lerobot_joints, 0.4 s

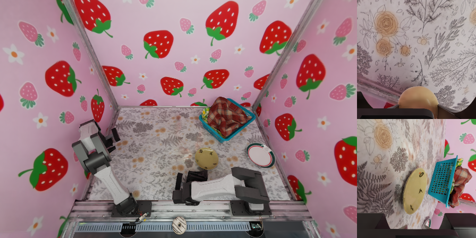R joints 86 112 67 -65 59 22, 154 -85 82, 84 -24 -49, 47 -12 87, 28. L joints 33 117 90 -68 5 94, 293 536 49, -2 -11 -99, -87 -49 8, 57. Camera -127 72 890, 64 -1 -77, -1 -100 0
{"right_j1.pos": 85.6, "right_j2.pos": 111.9, "right_j3.pos": 66.7, "right_j4.pos": -64.7, "right_j5.pos": 58.8, "right_j6.pos": 22.1, "right_grip.pos": 38, "left_j1.pos": 33.0, "left_j2.pos": 117.3, "left_j3.pos": 90.4, "left_j4.pos": -67.6, "left_j5.pos": 4.9, "left_j6.pos": 93.5, "left_grip.pos": 77}

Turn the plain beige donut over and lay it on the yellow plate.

{"right_j1.pos": 85.6, "right_j2.pos": 111.9, "right_j3.pos": 66.7, "right_j4.pos": -64.7, "right_j5.pos": 58.8, "right_j6.pos": 22.1, "right_grip.pos": 38, "left_j1.pos": 33.0, "left_j2.pos": 115.3, "left_j3.pos": 92.5, "left_j4.pos": -68.2, "left_j5.pos": 4.9, "left_j6.pos": 93.5, "left_grip.pos": 70}
